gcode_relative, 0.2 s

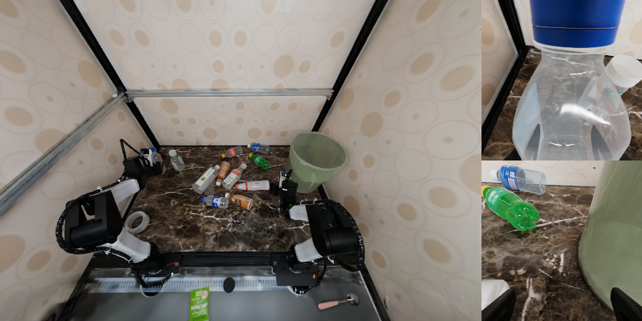R 382 -303 70, 88 -12 -47, -9 -99 9, 95. L 464 416 142, 86 4 -50, 8 -99 6, 50. Camera -59 -59 799, 64 -1 -77, -1 -100 1

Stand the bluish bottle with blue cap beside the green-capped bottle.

T2 G91 G1 X8.3 Y15.7 Z-11.5 A0.6 B-3.7 C0.1 S9.3
